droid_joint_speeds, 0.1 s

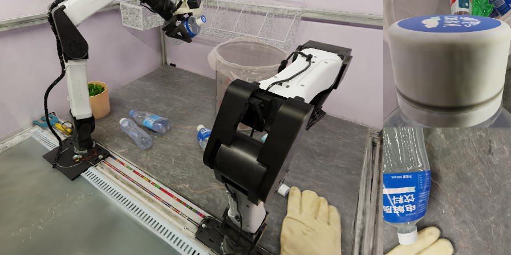R joints -6 73 73 -74 -8 -78, 256 -305 192, 29 12 -95, 92 -31 24, 91. L joints -20 100 122 -66 14 57, 403 118 352, 56 -47 -68, -82 -26 -50, 61. Camera -255 -355 577, 63 45 -63, 58 -82 0

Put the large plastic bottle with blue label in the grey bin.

[0.01, 0.00, -0.16, 0.08, 0.11, -0.05, 0.00, -0.04, 0.01, 0.03, 0.08, -0.04, -0.11, 0.77]
